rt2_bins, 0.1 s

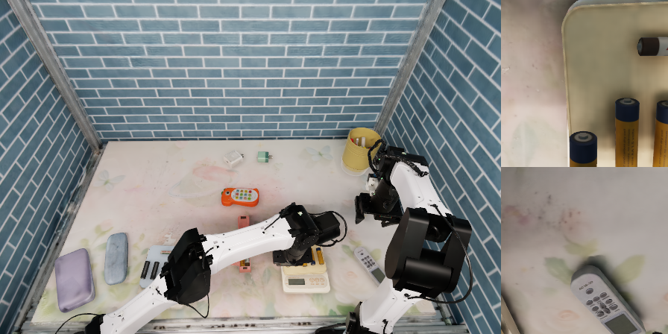R 287 -393 133, 0 0 -100, -16 -99 0, 70. L 208 -152 72, 18 1 -98, 0 -100 -1, 13. Camera -143 -31 866, 66 -2 -75, -3 -100 1

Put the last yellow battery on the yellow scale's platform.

0 128 128 128 128 128 128 63 128 128 128 128 128 128 255
